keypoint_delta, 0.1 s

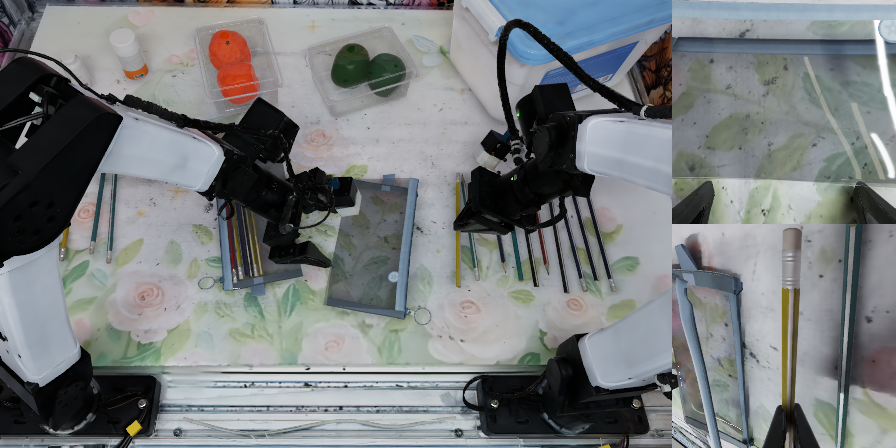R 195 662 368, -47 88 6, 88 47 -10, 6. L 0 691 364, 69 72 -11, -16 0 -99, 89. Camera 704, 2 88 48, 100 -2 0

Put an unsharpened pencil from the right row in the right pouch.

R503509482439437526419443529 L500500500499500496501500504
